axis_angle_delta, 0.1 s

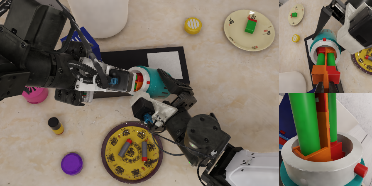R 288 -43 162, 86 50 -10, 44 -62 65, 66. L 257 46 256, 27 -63 -73, -87 15 -46, 5. Camera 3 -2 745, 41 -2 -91, -1 -100 2

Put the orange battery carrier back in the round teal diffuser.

right position: 0.0 -0.1 0.1; rotation: 0.93 -0.29 -0.24 0.4; gripper: 2.4
left position: 0.0 -0.2 0.4; rotation: 0.64 0.10 0.76 4.5; gripper: 0.0
